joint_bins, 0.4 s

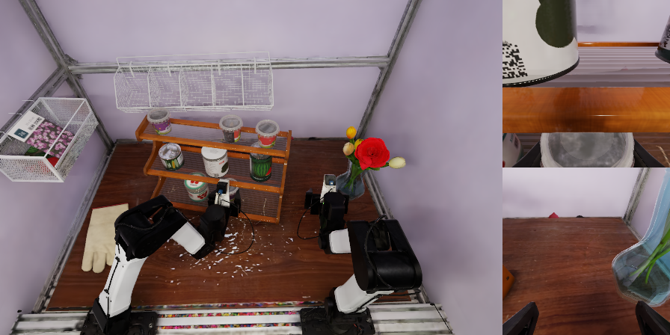R joints 0 88 20 48 10 0, 383 -331 105, 93 -16 -34, -15 -99 7, 92. L joints -47 126 48 73 -36 -2, 409 6 96, 98 -20 -9, -20 -98 -1, 61. Camera -143 -65 871, 65 -1 -76, -2 -100 0

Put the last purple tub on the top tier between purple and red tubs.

128 128 128 128 128 128 255 126 125 122 132 126 128 156
